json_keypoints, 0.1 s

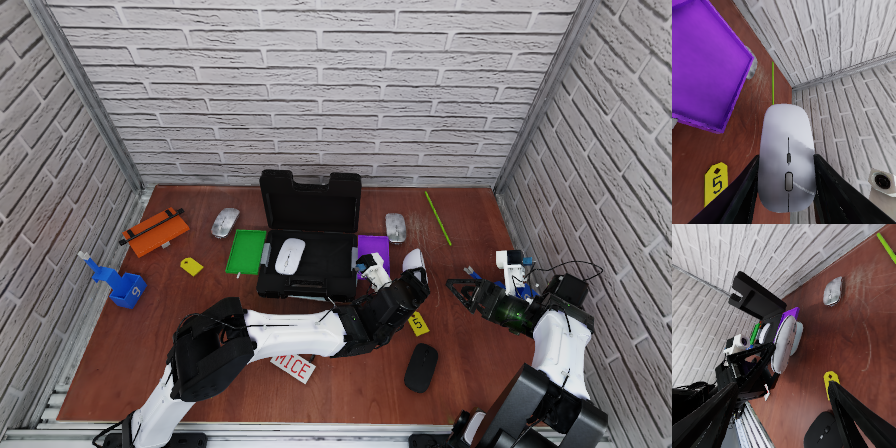R 272 -312 195, 65 69 -32, 24 -59 -77, 92. L 315 -223 160, 79 -51 -33, 5 -48 87, 56. Camera -119 -43 881, 63 -1 -77, 0 -100 2
{"right": {"points": [194.0, -394.7, 233.1, 258.6, -279.3, 238.0, 285.8, -344.9, 152.0]}, "left": {"points": [219.8, -162.2, 199.5, 317.2, -241.6, 193.2, 313.2, -205.2, 127.1]}}

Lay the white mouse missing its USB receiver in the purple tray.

{"right": {"points": [179.9, -394.4, 252.1, 238.6, -276.0, 242.7, 279.6, -354.9, 174.3]}, "left": {"points": [233.5, -155.5, 218.5, 329.0, -231.1, 190.9, 327.2, -183.5, 140.8]}}
